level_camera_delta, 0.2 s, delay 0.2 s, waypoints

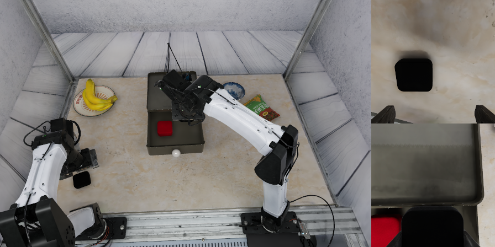R 13 632 484, -4 87 49, 100 2 6, 55. L -359 771 329, -6 99 12, 92 1 39, 82. Camera 867, 1 82 57, 100 -2 0

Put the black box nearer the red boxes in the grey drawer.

R495488495502498507487 L480522494499504498501
